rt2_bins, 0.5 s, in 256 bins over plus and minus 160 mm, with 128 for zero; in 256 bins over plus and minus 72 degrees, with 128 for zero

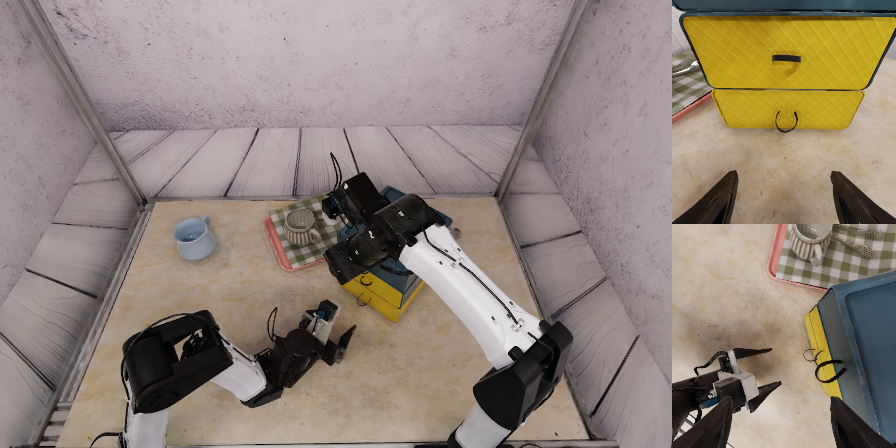R 306 -82 276, 37 27 -89, 57 -82 -1, 71. L 284 -62 69, 75 -59 -29, -62 -78 -1, 67. Camera -133 -57 890, 66 0 -75, -1 -100 -1

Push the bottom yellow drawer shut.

0 128 128 128 128 128 128 62 129 129 127 128 128 128 72
